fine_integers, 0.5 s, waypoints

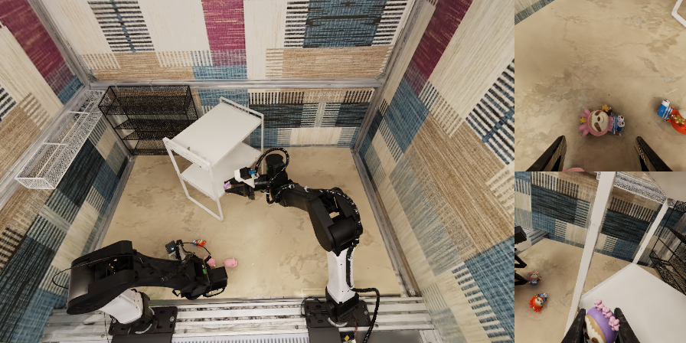R 375 37 207, -5 100 -8, 96 7 26, 27. L 169 216 45, 62 49 -61, 58 -81 -5, 62. Camera -117 -60 898, 63 -1 -78, -3 -100 -1
37500,3699,20687,-10832,-14890,-13214,2702,16930,21633,4489,-24519,-7572,-11765,6240

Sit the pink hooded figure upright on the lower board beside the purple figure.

37944,5287,21087,-10843,-14958,-13230,1975,18358,22593,2889,-24589,-7557,-11711,6416
